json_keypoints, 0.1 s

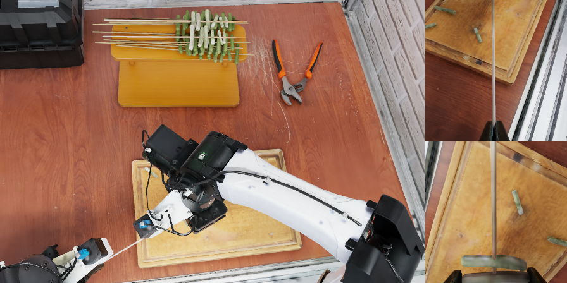R 187 -51 114, -3 6 -100, 86 51 1, 53. L 89 122 106, 35 -62 -70, -87 -49 0, 1. Camera -4 -5 872, 40 -11 -91, -5 -99 10
{"right": {"points": [190.1, -57.9, 234.0, 155.1, -69.2, 114.0, 218.1, -31.9, 114.5]}, "left": {"points": [47.1, 196.5, 190.5, 80.1, 117.4, 105.9, 98.3, 127.6, 106.0]}}

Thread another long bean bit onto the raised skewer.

{"right": {"points": [191.7, -54.3, 228.1, 156.3, -65.0, 108.7, 216.8, -29.5, 108.2]}, "left": {"points": [47.1, 196.7, 190.3, 80.7, 117.8, 105.7, 98.1, 127.6, 105.8]}}
